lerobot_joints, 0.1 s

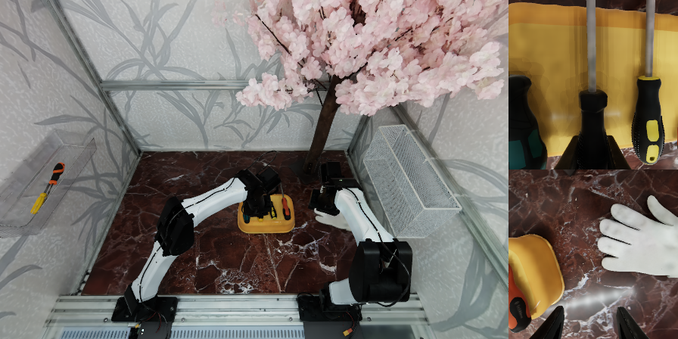R joints 0 83 64 -53 1 17, 317 -306 135, 31 0 -95, -28 -96 -9, 49. L joints -51 132 120 -67 -1 -54, 315 -80 90, 12 -14 -98, 4 -99 15, 24. Camera -125 -60 888, 64 0 -77, 0 -100 0
{"right_j1.pos": 0.2, "right_j2.pos": 82.7, "right_j3.pos": 64.2, "right_j4.pos": -52.7, "right_j5.pos": 0.5, "right_j6.pos": 17.4, "right_grip.pos": 52, "left_j1.pos": -50.9, "left_j2.pos": 131.8, "left_j3.pos": 120.3, "left_j4.pos": -67.3, "left_j5.pos": -0.9, "left_j6.pos": -53.5, "left_grip.pos": 26}

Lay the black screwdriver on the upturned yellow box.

{"right_j1.pos": 0.2, "right_j2.pos": 82.7, "right_j3.pos": 64.2, "right_j4.pos": -52.7, "right_j5.pos": 0.5, "right_j6.pos": 17.4, "right_grip.pos": 53, "left_j1.pos": -50.5, "left_j2.pos": 131.2, "left_j3.pos": 119.2, "left_j4.pos": -64.7, "left_j5.pos": -2.5, "left_j6.pos": -53.7, "left_grip.pos": 0}
